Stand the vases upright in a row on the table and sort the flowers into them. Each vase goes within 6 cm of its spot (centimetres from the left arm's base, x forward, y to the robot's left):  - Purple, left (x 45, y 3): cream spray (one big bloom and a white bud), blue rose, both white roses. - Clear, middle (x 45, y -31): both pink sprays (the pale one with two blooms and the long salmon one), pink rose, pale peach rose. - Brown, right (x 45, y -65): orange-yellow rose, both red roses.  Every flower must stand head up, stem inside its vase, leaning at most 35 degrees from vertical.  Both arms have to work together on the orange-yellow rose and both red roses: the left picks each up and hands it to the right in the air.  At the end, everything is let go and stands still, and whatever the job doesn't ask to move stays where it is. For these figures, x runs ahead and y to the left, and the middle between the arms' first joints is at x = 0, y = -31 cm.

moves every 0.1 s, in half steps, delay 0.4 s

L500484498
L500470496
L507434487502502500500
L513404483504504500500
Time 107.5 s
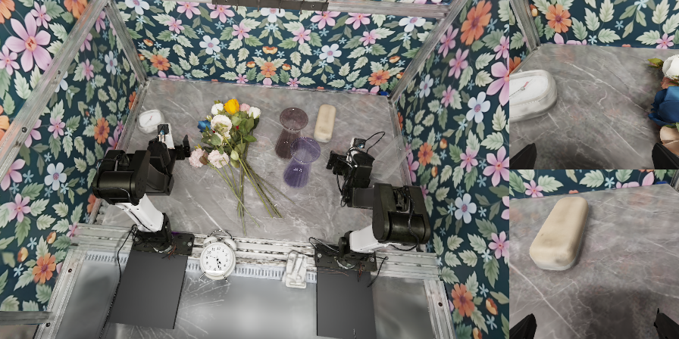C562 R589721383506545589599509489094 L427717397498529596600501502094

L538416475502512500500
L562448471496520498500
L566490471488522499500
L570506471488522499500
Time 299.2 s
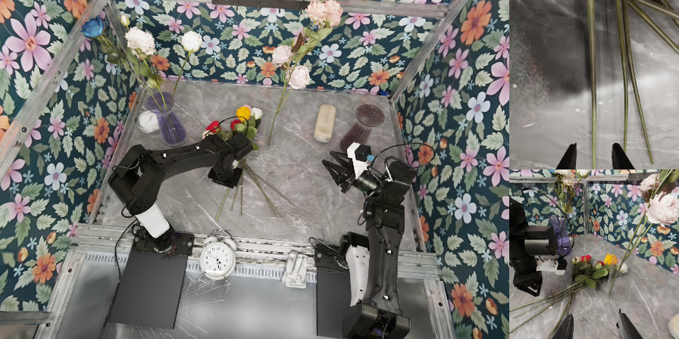C562 R556669349426510566567501575035 L480725351501600502595500468030

L504496504
L504496504
L502498502
hold
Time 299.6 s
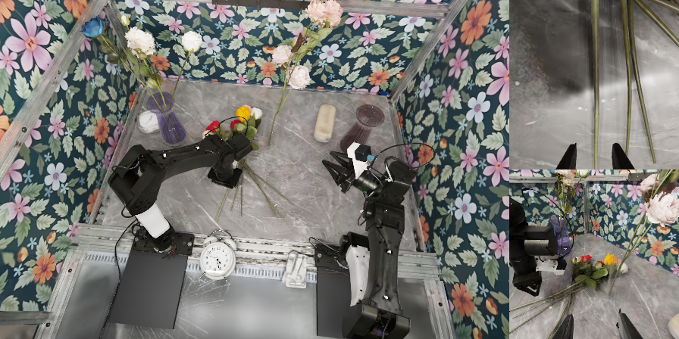C562 R556669349426510566567501575035 L480725352501600503595500468030

L502506502
L502514502
L504534504
L504554502498498500500
L500568498
L498572496
L498554498
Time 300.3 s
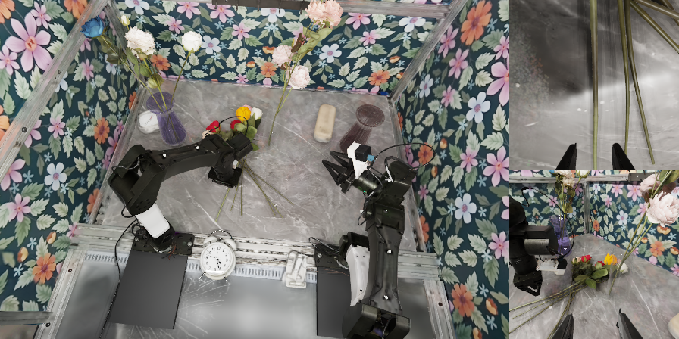C562 R556669349426510566567501575035 L481726353502600504595499468030

L500540498
L500526498
L498522496
L496520494
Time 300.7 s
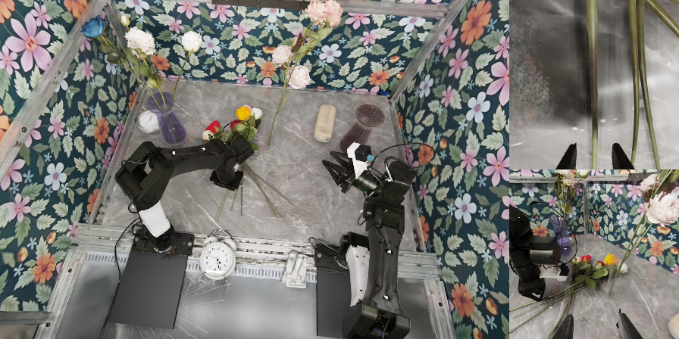C562 R556669349426510566567501575035 L480734352500600502595501469030

L493518490
L491518491496500502470
L491518491496500502470
L491516491496500502489
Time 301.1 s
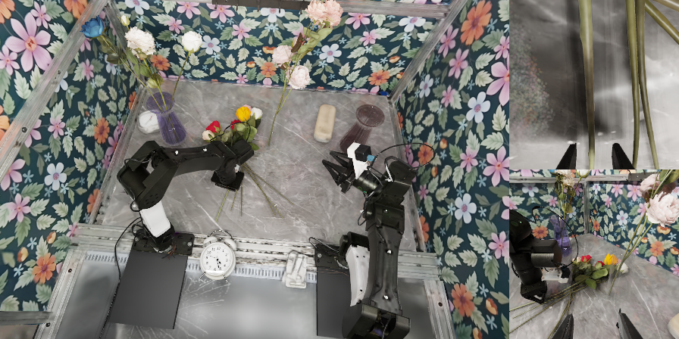C562 R556669349426510566567501575035 L481735353502600504595499469030

L493516488
L491514489
L491514489
L491502489
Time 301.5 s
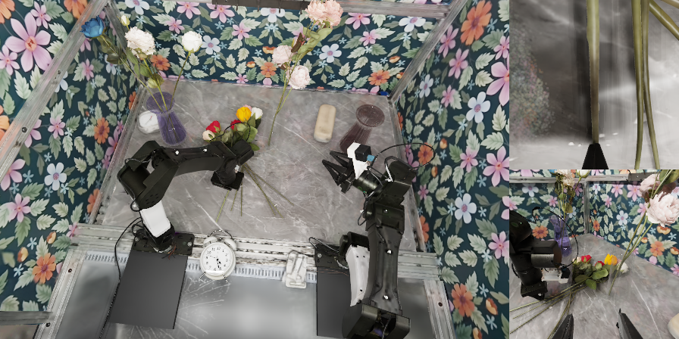C562 R556669349426510566567501575035 L481735353501600504595500469000

L491490489
L493454490498500500500
L495420492502500498500
L498374494514500495500
L504340502527500488500
L500330502535500487500
L492336501537498489500
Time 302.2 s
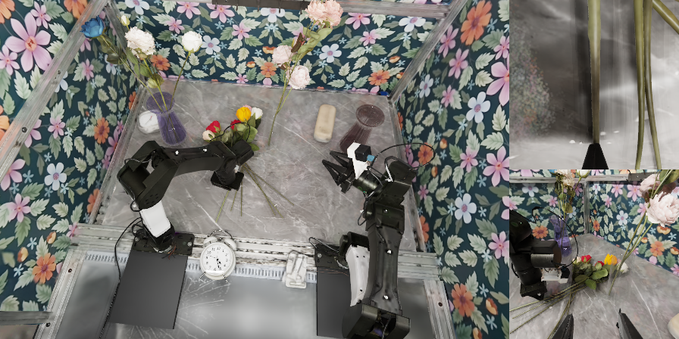C562 R556669349426510566567501575035 L480733352500600503595501469000

L486372501530496494500
L484402503524496498500
L486440505516496501500
L490462505510498501500
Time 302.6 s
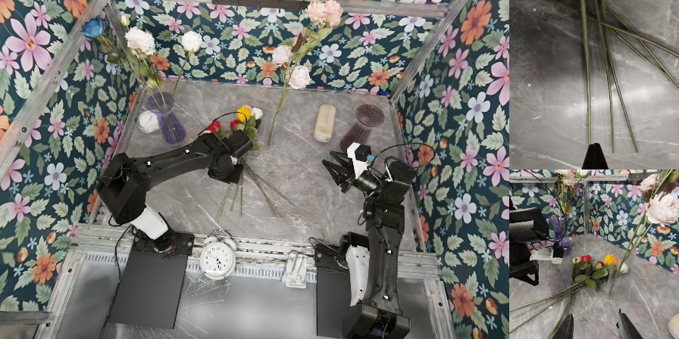C562 R556669349426510566567501575035 L482709352508598518594498467000

L492472505508498499500
L496472506508498495500
L501470508508498495500
L501470508508498493500
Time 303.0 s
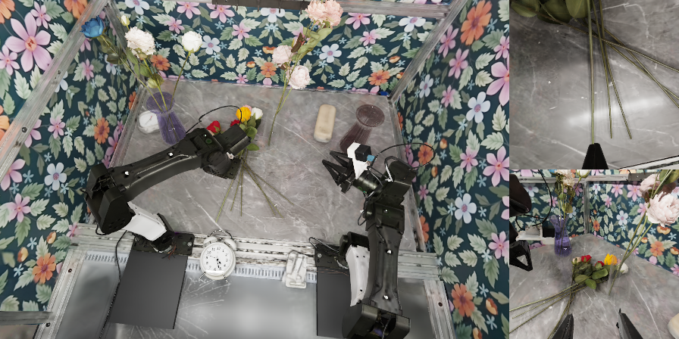C562 R556669349426510566567501575035 L481701352507597525595501468000

L501474508508500493500
L500482504506500496500
L500492504
hold
